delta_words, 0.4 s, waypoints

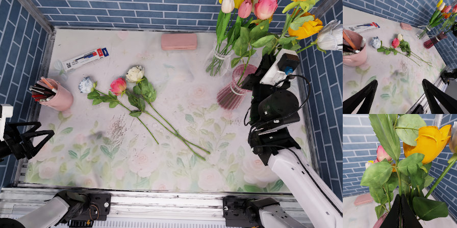R 269 458 284, 22 3 98, 98 3 -22, 4. L -386 552 102, 61 54 57, 79 -49 -37, 92. Camera 747, 1 96 26, 100 -1 0

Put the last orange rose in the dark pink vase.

R left 4 down 18 near 1 tipaway 2 cw 1 tipleft 1 open 25 L right 0
